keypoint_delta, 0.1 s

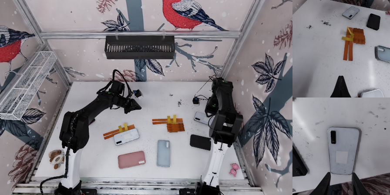R 373 833 533, 0 100 -2, 41 2 91, 39. L -52 791 548, 80 60 7, 16 -10 -98, 0. Camera 912, -1 78 62, 100 1 0

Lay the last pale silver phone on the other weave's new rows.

R496515499484503471519498544
